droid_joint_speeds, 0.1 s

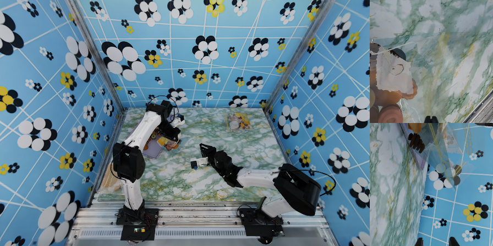R joints 50 86 30 41 19 -88, 313 -25 149, 84 48 -24, 19 15 97, 24. L joints -18 110 107 -81 24 16, 340 118 182, -5 -41 -91, -58 -73 36, 2. Camera -117 67 886, 63 0 -77, 0 -100 -1

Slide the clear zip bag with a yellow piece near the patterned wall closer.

[-0.41, 0.28, 0.76, -0.86, -0.18, 0.86, 0.76, 0.45, -0.03, 0.15, -0.12, -0.11, 0.26, 1.00]
